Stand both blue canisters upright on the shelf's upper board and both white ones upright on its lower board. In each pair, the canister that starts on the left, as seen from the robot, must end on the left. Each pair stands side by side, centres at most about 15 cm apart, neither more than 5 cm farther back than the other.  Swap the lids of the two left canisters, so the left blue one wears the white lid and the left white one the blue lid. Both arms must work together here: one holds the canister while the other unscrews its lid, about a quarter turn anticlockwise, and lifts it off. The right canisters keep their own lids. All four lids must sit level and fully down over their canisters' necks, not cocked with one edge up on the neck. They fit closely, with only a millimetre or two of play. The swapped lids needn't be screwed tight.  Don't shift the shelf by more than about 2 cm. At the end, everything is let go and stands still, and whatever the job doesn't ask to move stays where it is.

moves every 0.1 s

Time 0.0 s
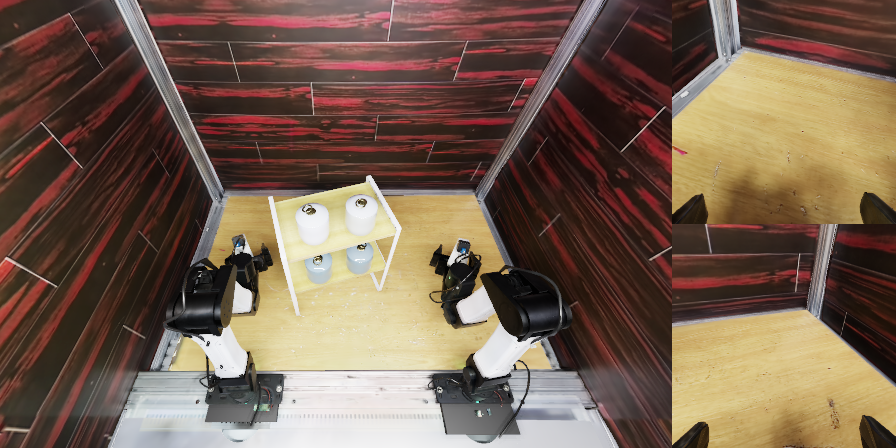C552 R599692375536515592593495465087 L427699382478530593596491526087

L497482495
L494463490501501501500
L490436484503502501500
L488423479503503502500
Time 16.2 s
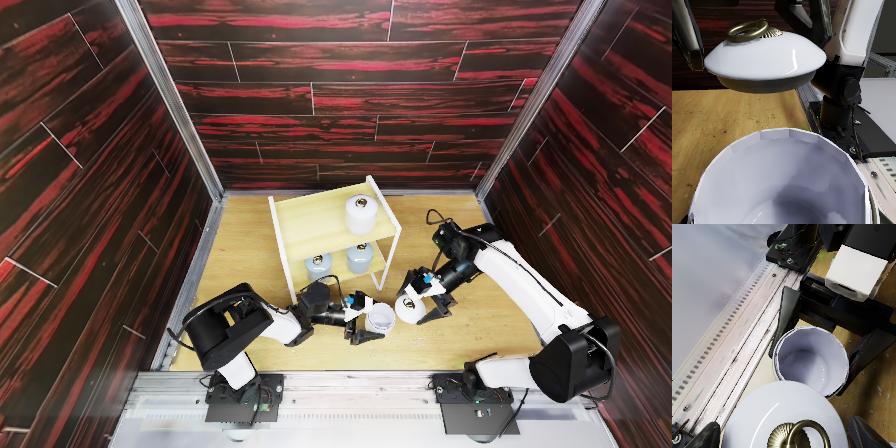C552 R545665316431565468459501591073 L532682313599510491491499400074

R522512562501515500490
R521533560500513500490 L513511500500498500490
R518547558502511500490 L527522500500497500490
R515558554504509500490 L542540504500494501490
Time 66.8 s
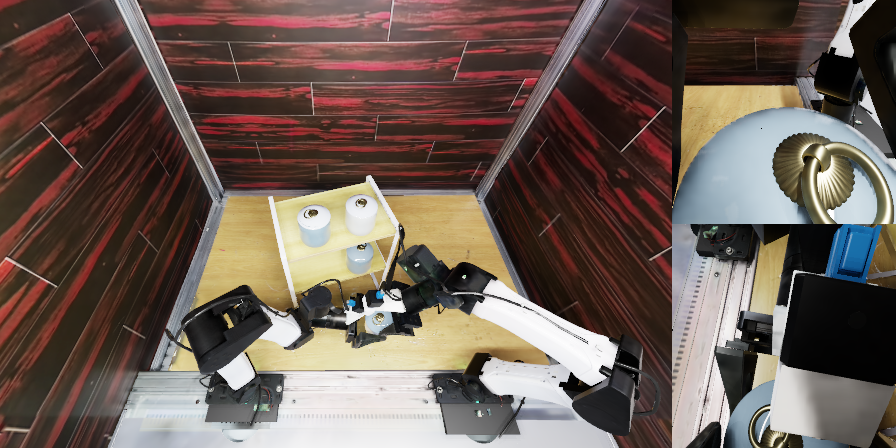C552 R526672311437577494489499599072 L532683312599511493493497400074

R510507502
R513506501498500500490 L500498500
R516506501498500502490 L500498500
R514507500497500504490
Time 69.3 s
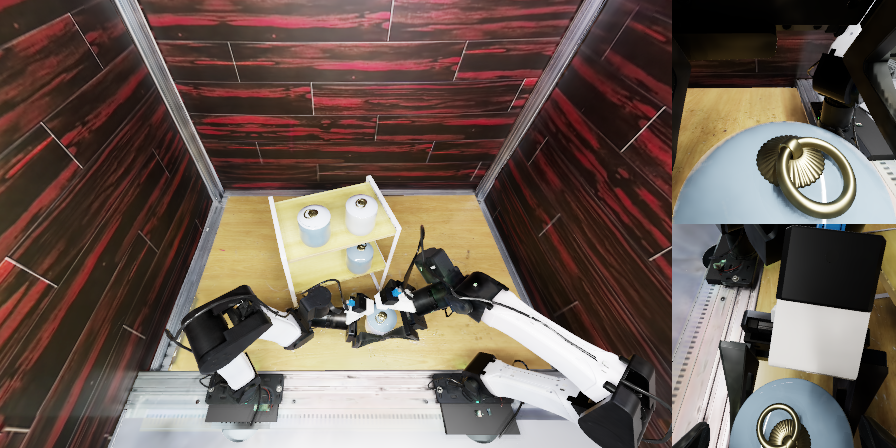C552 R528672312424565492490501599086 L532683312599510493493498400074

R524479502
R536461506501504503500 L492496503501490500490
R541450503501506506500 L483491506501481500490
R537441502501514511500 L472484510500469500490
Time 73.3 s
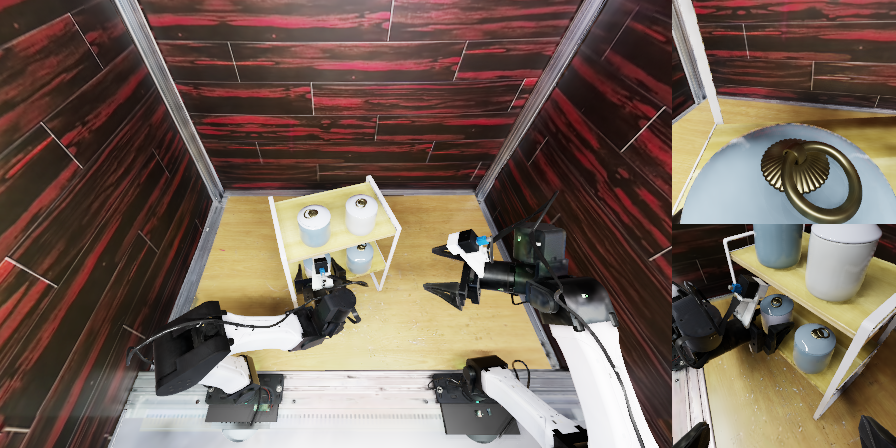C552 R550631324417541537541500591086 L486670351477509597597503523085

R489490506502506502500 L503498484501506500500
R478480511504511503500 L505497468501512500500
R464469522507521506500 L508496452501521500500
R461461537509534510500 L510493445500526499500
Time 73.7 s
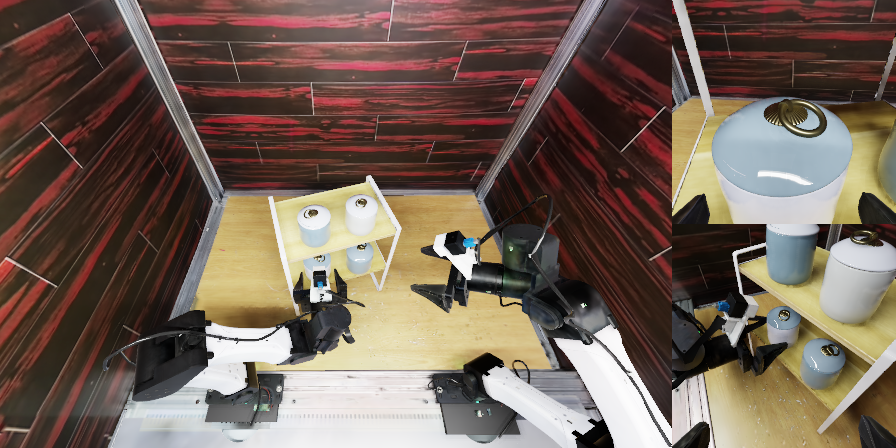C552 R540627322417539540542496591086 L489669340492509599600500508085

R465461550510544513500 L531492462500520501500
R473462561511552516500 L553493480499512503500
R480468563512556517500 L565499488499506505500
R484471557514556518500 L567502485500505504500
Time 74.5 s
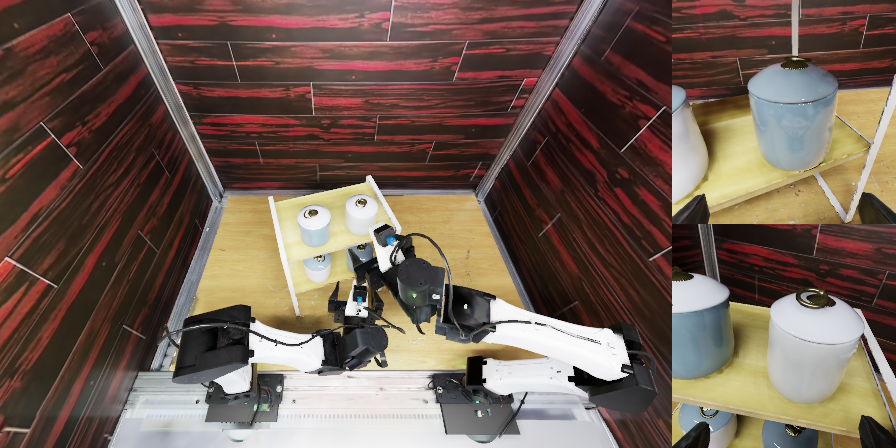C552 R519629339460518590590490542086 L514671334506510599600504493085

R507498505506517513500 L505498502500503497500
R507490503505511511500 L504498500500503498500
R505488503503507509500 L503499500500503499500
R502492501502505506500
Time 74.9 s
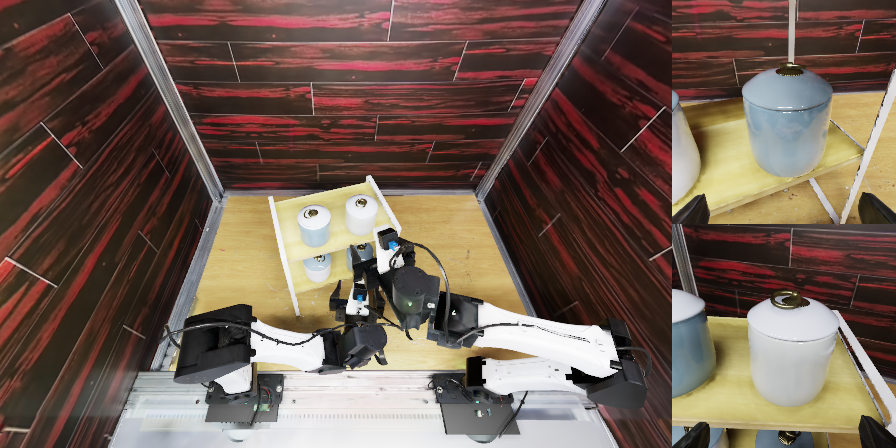C552 R520629340469511594595495532086 L515670335508509599600501492085

R500496500501503504500
R500498500501502503500
hold
hold
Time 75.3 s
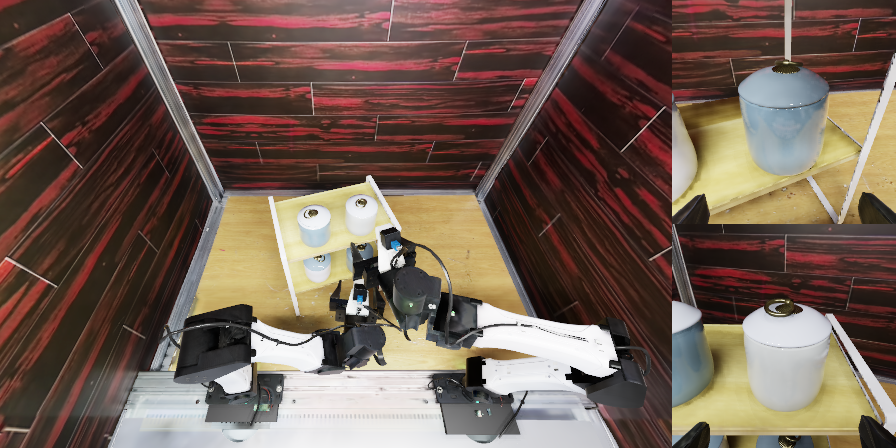C552 R521627340470509595595498530086 L515670335509509599600502490085

R499501500
R498502500
R499502499
hold
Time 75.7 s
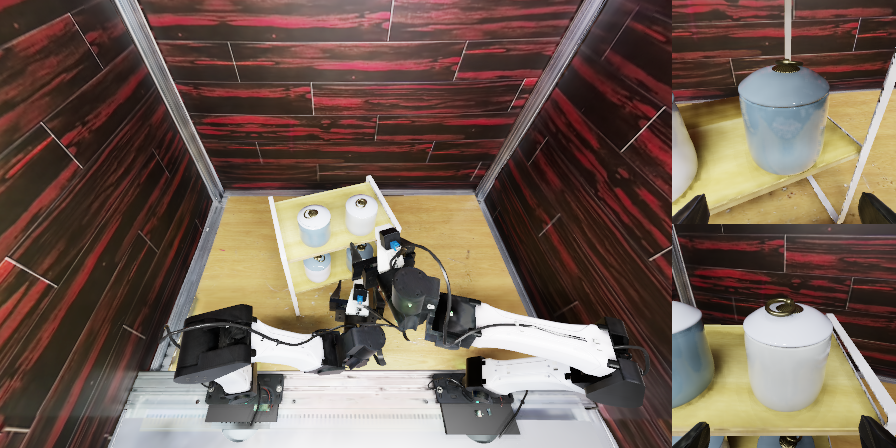C552 R520628340471509595595498530086 L515671335509509599600502490085

hold
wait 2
R496498512500503500500 L502499514500496500500
R493497525500507500500 L505499528500492500500
R490496534500509500500 L507499538500489500500
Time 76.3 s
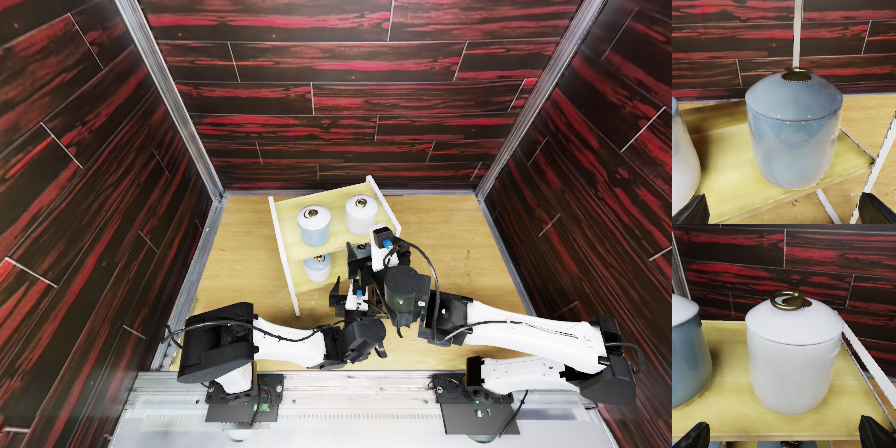C552 R518630344474511596596495527086 L514670340504509600600501496085

R491490537500509502500 L510501540500489501500
R494486533501508504500 L509503536500491501500
R494484531502507505500 L507504534500491502500
R495487529502507505500 L505503531499492502500
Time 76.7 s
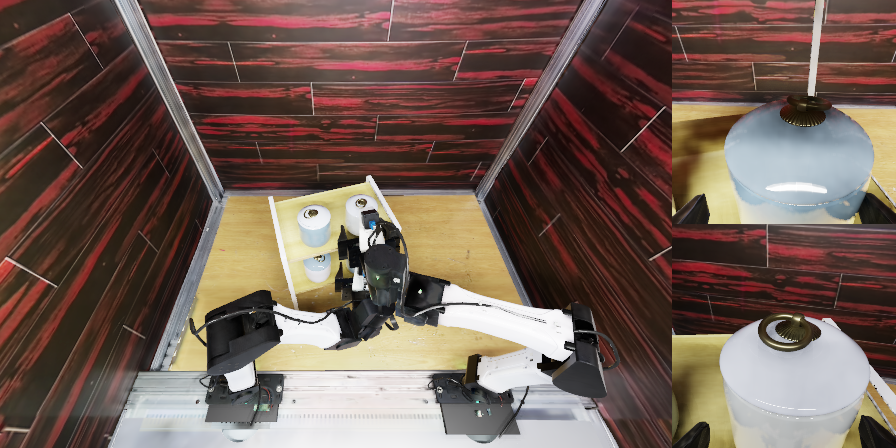C552 R516630354483512598598495518086 L516669351492509599600501508085

R495489528502506504500 L504503529499492501500
R498489519501504503500 L502504519499495502500
R500488511501502503500 L503506510499497502500
R501487505502501503500 L504508504
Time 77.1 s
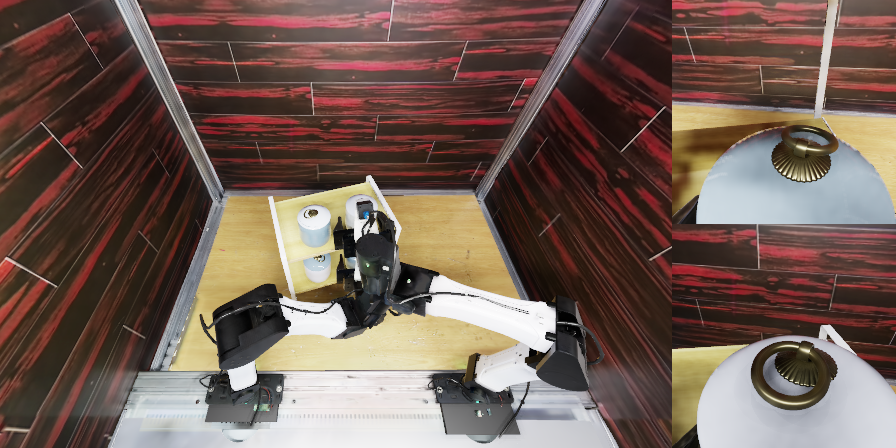C552 R515630359487511599599496514086 L515669357487509599599500513085

R501489503501501503500 L504507503
R501491503501501503472 L504507503499499502472
R501491503501500502472 L504506503499499502472
R500492503501500502485 L503506502499499502483
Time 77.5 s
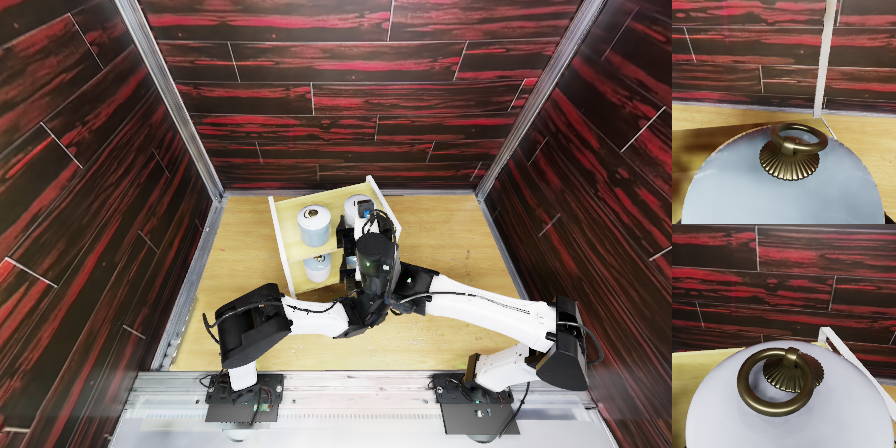C552 R515629360487511599599496513074 L516669357487509599599500513076

R500492502501500502485 L502506501499500502483
R501485493501500502484 L502500491499501502483
R502477484 L503495482499502502490
R507471462 L505488462499509502490
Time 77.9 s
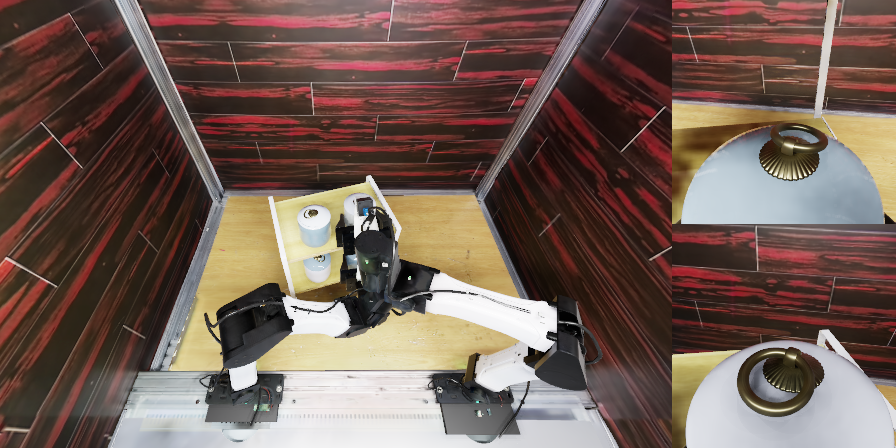C552 R514628358487512598599495513074 L517669356486509599599501514076

R511467442502501503490 L509481443500516502490
R528460434502498503490 L502477428500525501490
R547452439502498504490 L494472426501529498490
R572457464501495504490 L475471434501533496490
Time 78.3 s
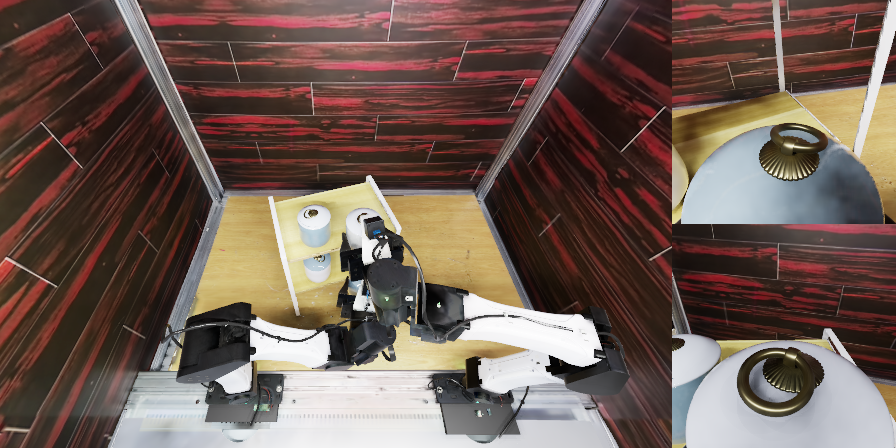C552 R518617338478511597597496522074 L518667333514511598599508485076

R585467484501492503490 L464470442501535494490
R567513493500492500490 L465451458501529493490
R538558492500492495490 L476432469501523493490
R501593490498492491490 L490419481501514496490
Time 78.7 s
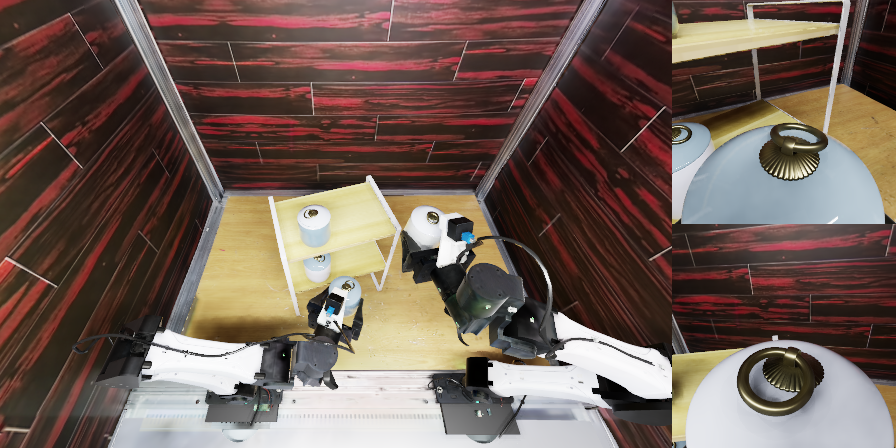C552 R544618335476507597597503524074 L506653320541510591591501459076

R484600491499493492490 L496417488501508500490
R479588490500496499490 L497418493501504502490
R478573490502499505490 L495420495501503502490
R465546493504505511490 L500425503501497502490
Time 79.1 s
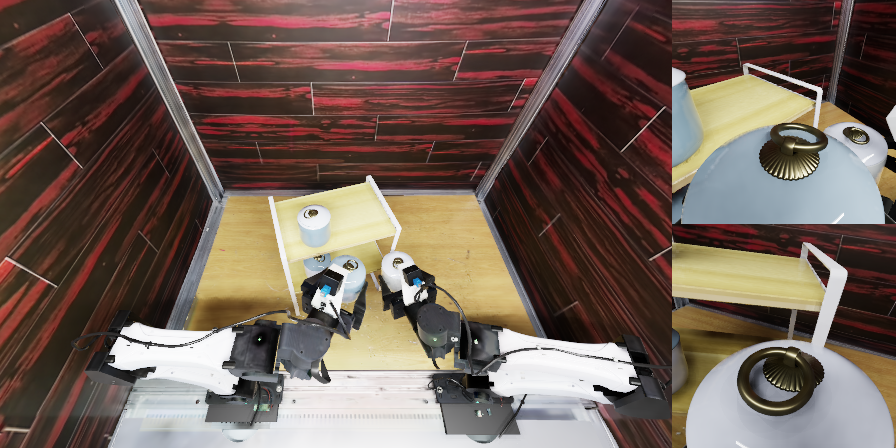C552 R535653332472516595595488530074 L507626318545509589589501455076

R453532496504510513490 L505428510501491501490
R454514498504512514490 L517458525500480500490
R463504498504512515490 L522487537500472499490
R484484500505510518490 L519509537500472499490
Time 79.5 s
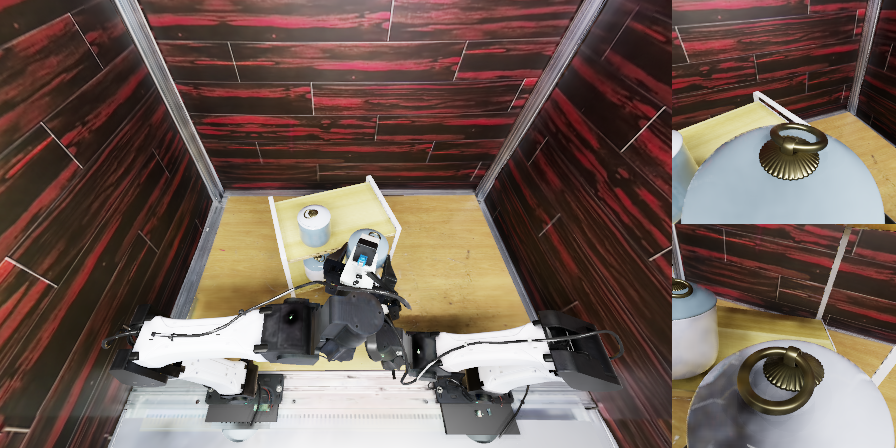C552 R519666331477515596596485525074 L518617326528512595595508471076

R497477501504509518490 L512507529501475496490
R505482500503506512490 L497490515503484490490
R506488499502505508490 L486475507504489486490
R504491498501503506490 L480472502504492486490
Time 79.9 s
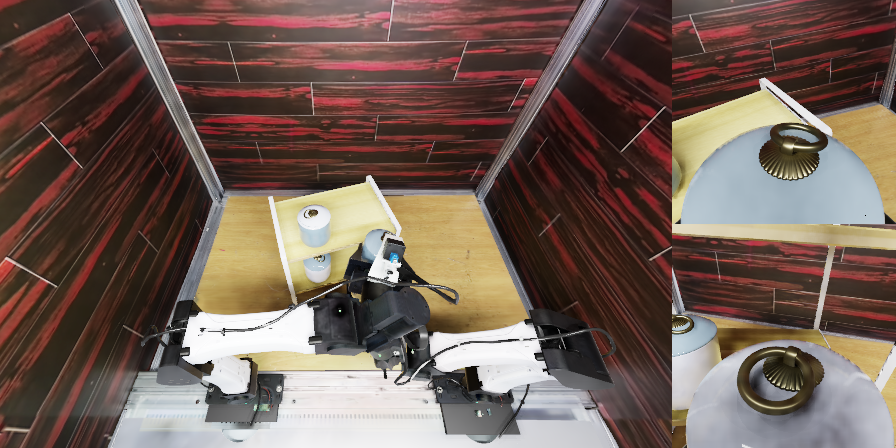C552 R518663332481511598598494520074 L524623331516514598598514483076

R504492498501503505490 L482472502503493486490
R503494498501502504490 L483473501503494487490
R502495499 L484473501503495488490
R502496500 L486478501503496490490
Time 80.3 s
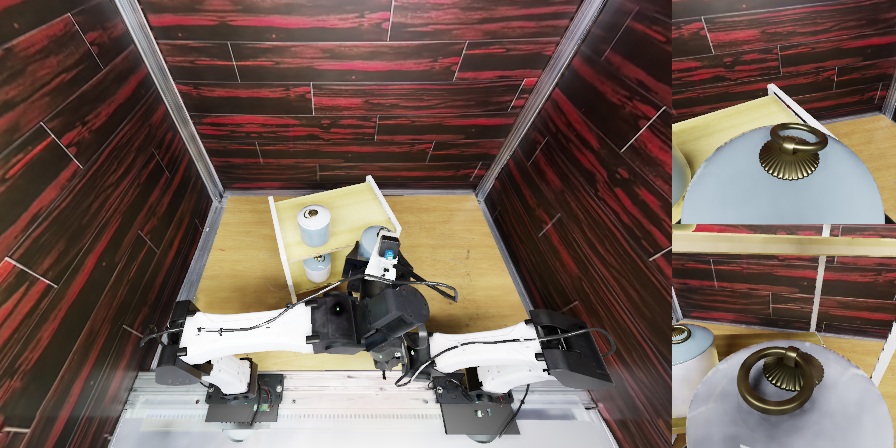C552 R519662331483510598598497518074 L521620331513511599599508486076

R501498500 L489483501502497492490
L494489500501499495490
L499496500
L502502500
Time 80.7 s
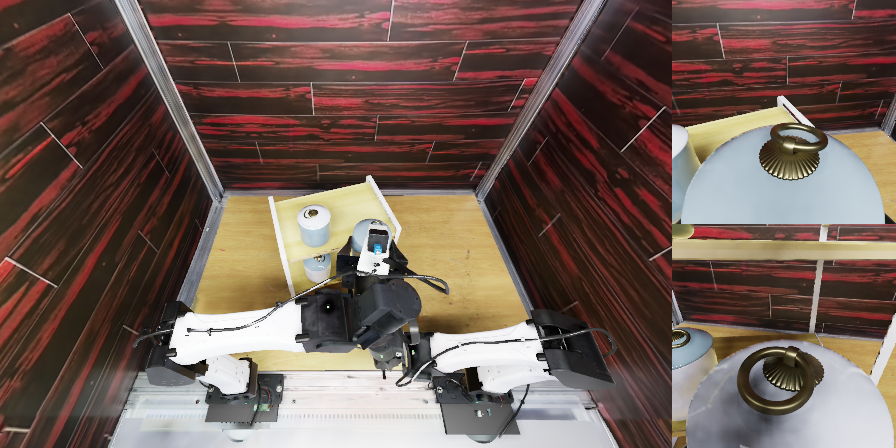C552 R519661331483509598598498517074 L518615331511509599599501489076

L503503500
L503503500
L503504500
L503504500
L503504500
L503503500
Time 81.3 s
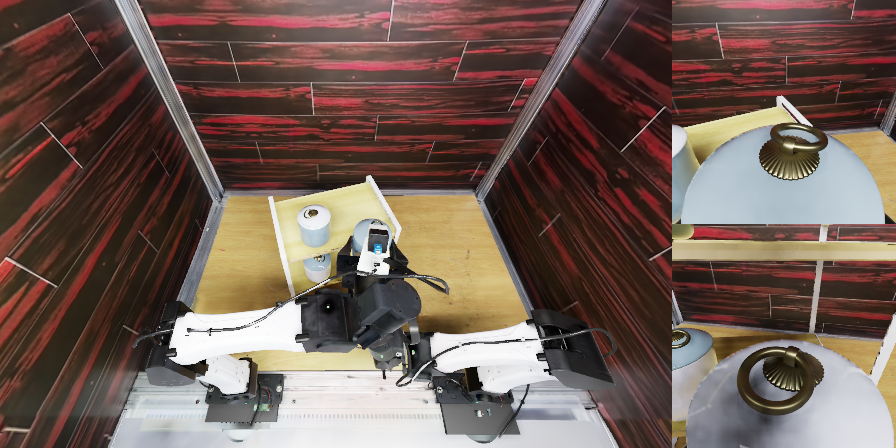C552 R519661331483509598598498517074 L519615331511509599599501489076

L502503500
L502503500
L501503500
L501502500
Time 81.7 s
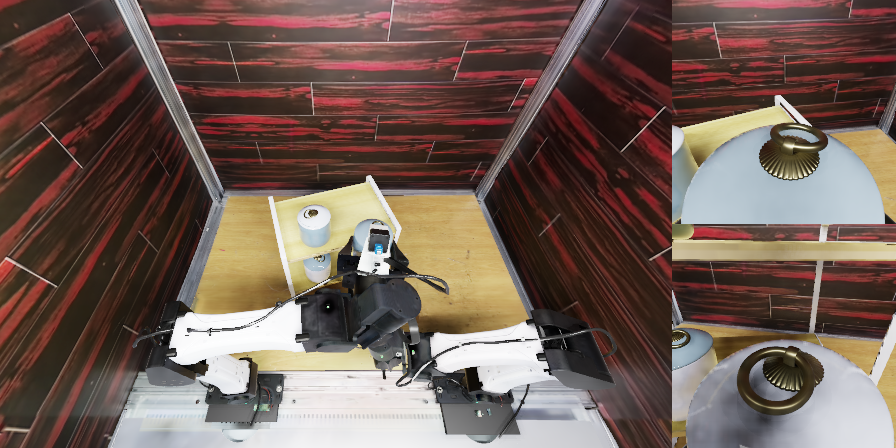C552 R519661331483509598598498517074 L519616331512509599599502488076

L500502500
R497507516 L498506514500495501490
R494513532 L496510528500492501490
R491519549 L495515542500488501490
R487525556 L499519547500487501490
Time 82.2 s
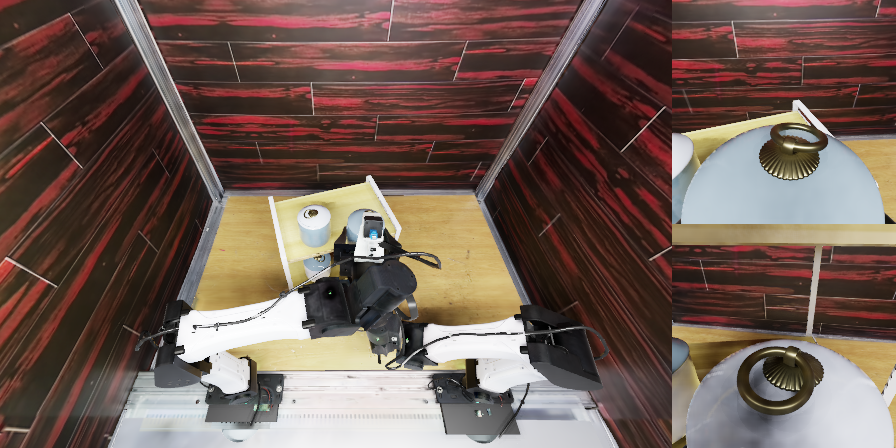C552 R519665342486510598599497515074 L515617341501509600600502499076

R484523550500496499490 L502520546500488501490
R481515544501495502490 L502519545500488500490
R482507531502494504490 L502515535500492499490
R485503522502495505490 L502510526501495497490
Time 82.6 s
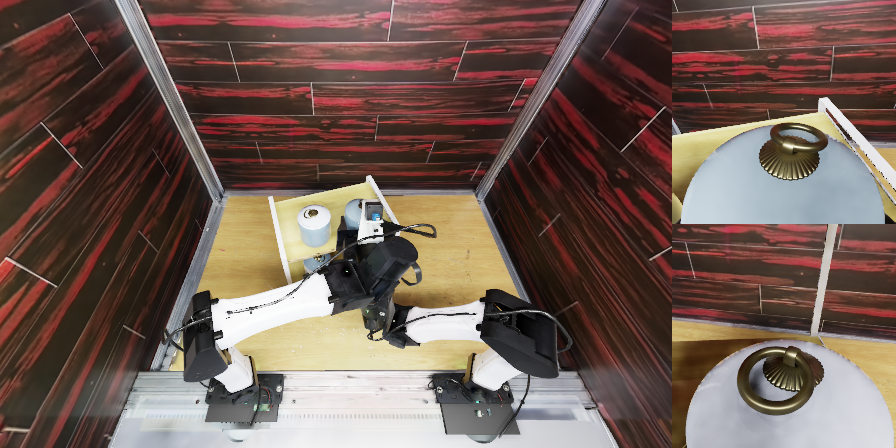C552 R517672355485512598599496515074 L514626356487510599599506512076

R489502511502496503490 L504504515502499496490
R492501506501497502490 L504505510502500496490
R494501504 L505507507
R495502504 L505507504
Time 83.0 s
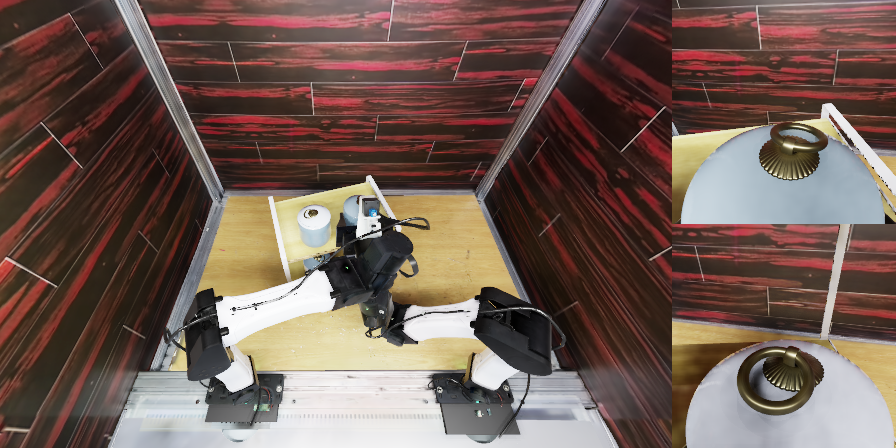C552 R515672356482511598598497518074 L514626359486509599599502514076

R496502504 L506504502
R496502504 L505505502
R497501503501500501514 L505505501499501501514
R499501503500500500513 L505504501499501501511
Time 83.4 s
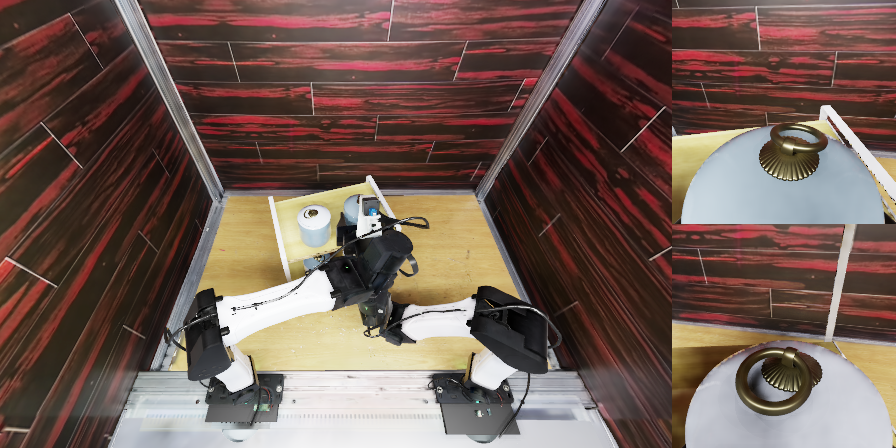C552 R514671357481509598598499519080 L514626359487509599599501513081

R500500501500500500511 L504504501499501501509
R502505500 L504503501
R506508484498497496500 L505504486499505502500
R510508470498493496500 L506504471499510502500
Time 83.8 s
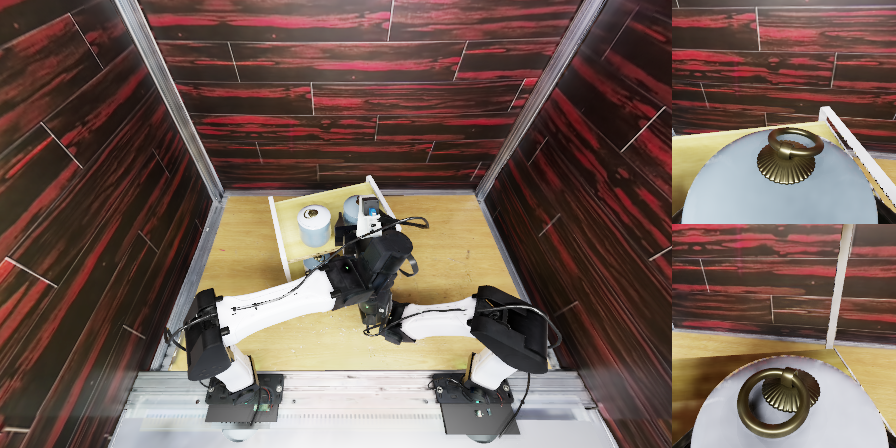C552 R514670356480508598598501520086 L515626358488508599599501512085

R521509451498488496500 L500504450499516502500
R526506438499485497500 L494499434499520501500
R526506443499486497500 L489494439500519499500
R522508454499488496500 L489495451500515500500
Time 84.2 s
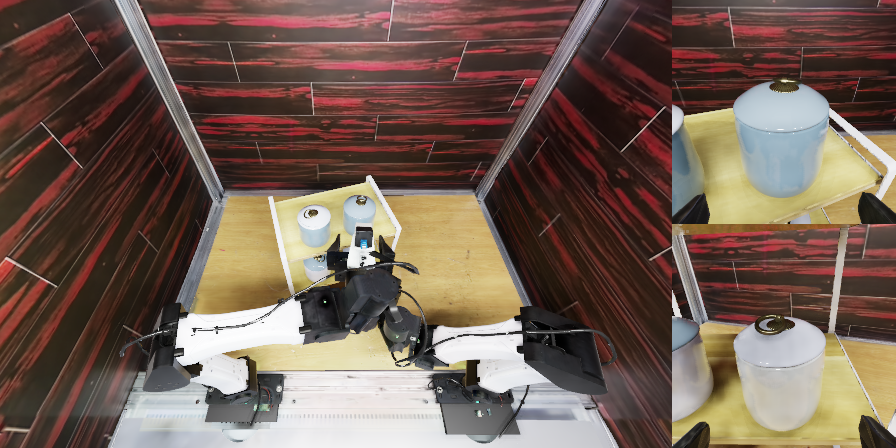C552 R521667339466506594594504534086 L513625339508508599600498493085

R515513474498493494500 L494503473499508503500
R510518487498497491500 L499508487499504506500
R506521494498499490500 L500511495499501507500
R505521495498499490500 L500510497499501506500
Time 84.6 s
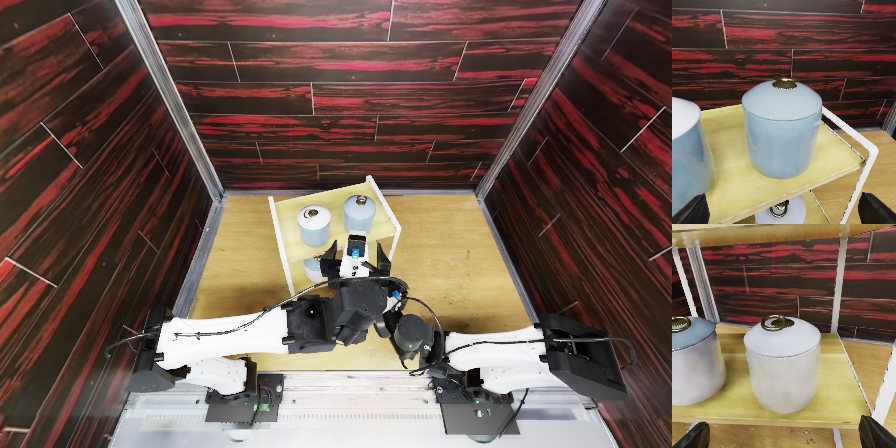C552 R523666335462505592593505538086 L512624335512508599599497488085

R504521495498499491500 L500510497499501506500
R504520495498499491500 L500509497499501505500
R504516496498500493500 L500507497499501505500
R503510498498500495500 L500504497
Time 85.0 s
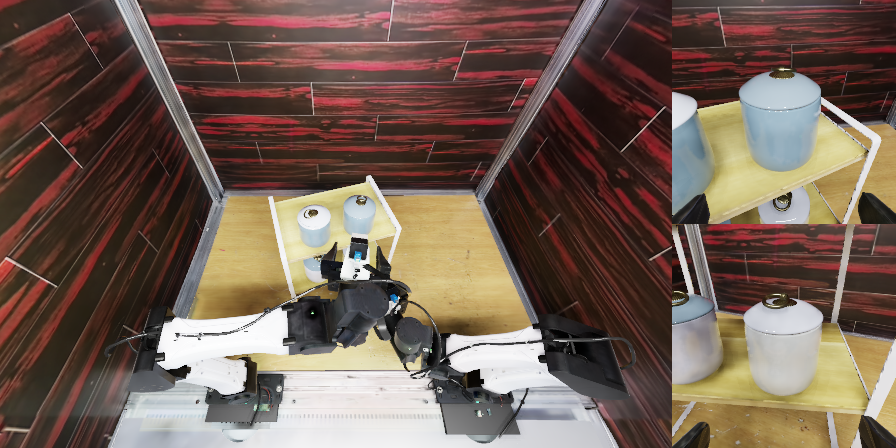C552 R523670334461509592592499539086 L512626334513509599599502487085

R502505500 L500502498
R502501500
R502499501
R501497501
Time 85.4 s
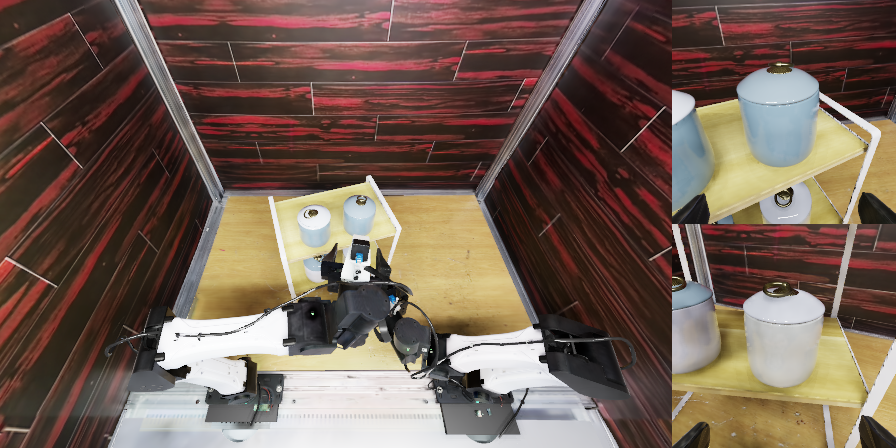C552 R524672334462511592592497539086 L512627334513510599599503487085

R501498501
R501498501
R501498501
hold
hold
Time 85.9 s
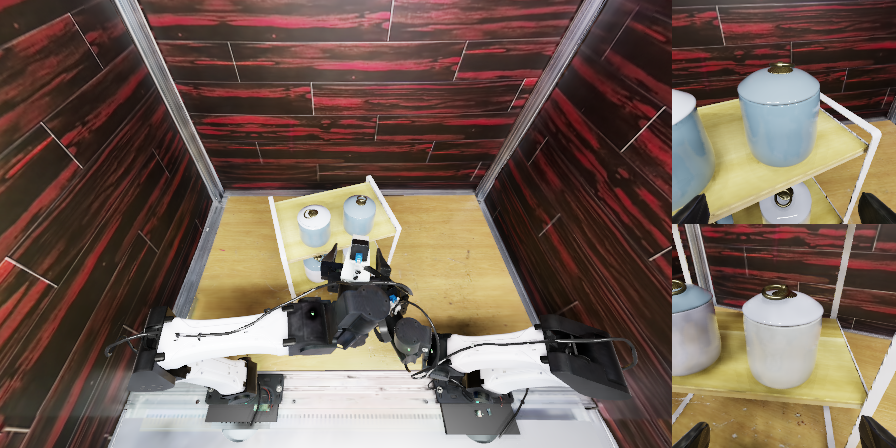C552 R524671334462510592592498539086 L512627334513510599599503487085

hold
hold
hold
hold
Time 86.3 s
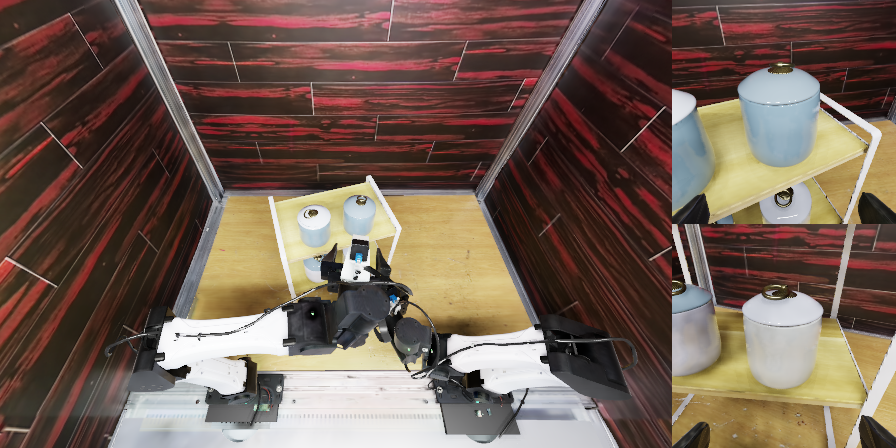C552 R524671334462510592592498539086 L512627334513510599599503487085

hold
hold
hold
hold
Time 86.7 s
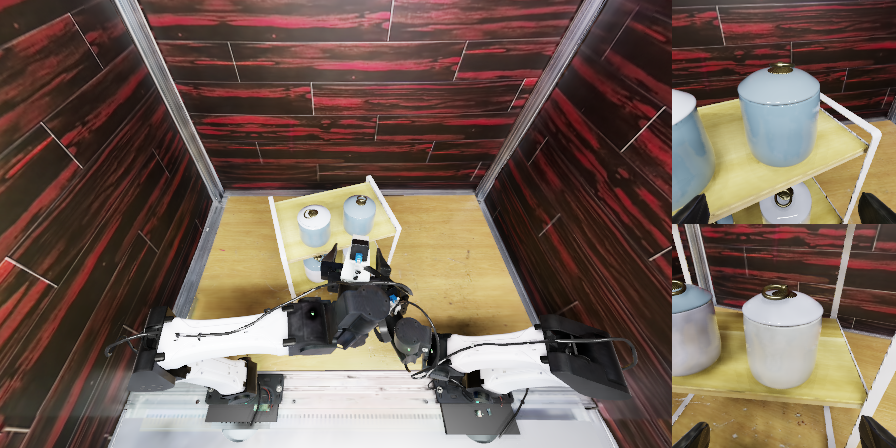C552 R524671334462510592592498539086 L512627334513510599599503487085

hold
hold
hold
hold
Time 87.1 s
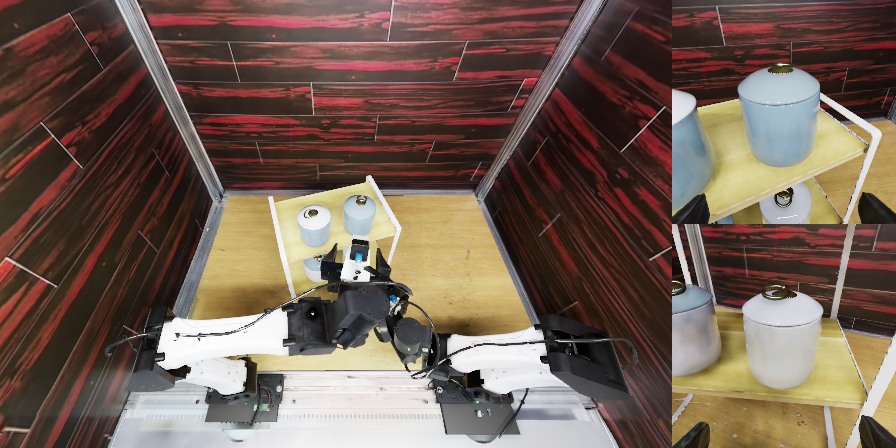C552 R524671334462510592592498539086 L512627334513509599599503487085

done
